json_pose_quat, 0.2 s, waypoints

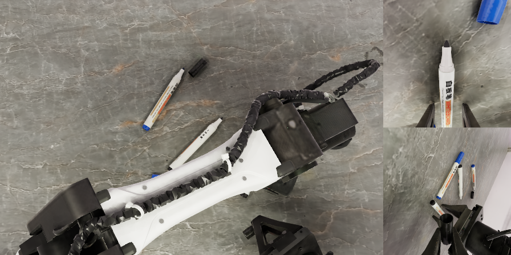R 177 -104 101, 54 49 -68, 50 46 73, 14. L 270 -99 17, 0 -1 -100, -33 -94 1, 32. Camera 163 -5 751, 22 2 -98, 11 -99 0
{"right": {"position": [0.177, -0.104, 0.101], "rotation": [0.162, 0.368, 0.840, 0.365], "gripper": 0.014}, "left": {"position": [0.270, -0.099, 0.017], "rotation": [0.003, 0.986, -0.168, 0.002], "gripper": 0.032}}

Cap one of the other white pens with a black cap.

{"right": {"rotation": [0.161, 0.368, 0.840, 0.365], "gripper": 0.000}, "left": {"position": [0.271, -0.099, 0.014], "rotation": [-0.001, 0.986, -0.167, 0.004], "gripper": 0.033}}
